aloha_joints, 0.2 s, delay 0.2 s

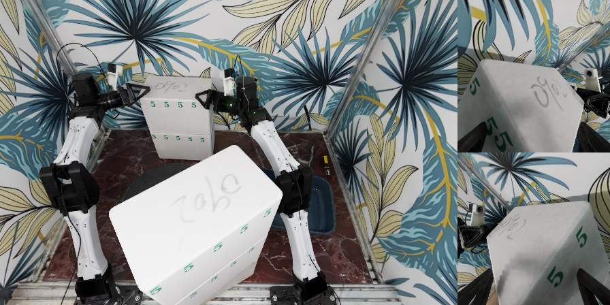R joints 21 136 142 -18 -33 29, 586 16 339, 57 80 -19, 59 -55 -58, 94. L joints 9 130 130 -11 62 -30, 604 247 350, 58 -81 -10, -58 -50 64, 94. Camera -109 -55 877, 63 -1 -78, 0 -100 2
[0.165, 2.273, 2.277, -0.189, 1.090, -0.521, 1.00, 0.358, 2.373, 2.470, -0.314, -0.581, 0.499, 1.00]

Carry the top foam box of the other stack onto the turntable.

[0.137, 2.245, 2.277, -0.189, 1.132, -0.506, 1.00, 0.382, 2.331, 2.437, -0.259, -0.617, 0.501, 1.00]
